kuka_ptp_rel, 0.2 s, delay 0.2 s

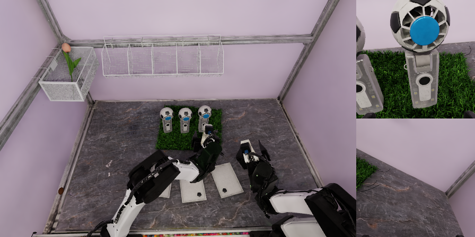R joints 25 78 8 66 31 -29, 332 -246 146, 99 -10 -5, -6 -85 52, 73. L joints -55 127 72 40 -51 -8, 424 -61 108, 98 -4 -17, -5 -100 -6, 74. Camera -120 67 878, 64 -1 -77, -2 -100 -1

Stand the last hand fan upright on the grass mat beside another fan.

R: GRIP(73.7)
L: PTP_REL {A1 0.40, A2 -2.38, A3 -2.75, A4 -0.41, A5 2.46, A6 -0.22}
L: GRIP(73.5)
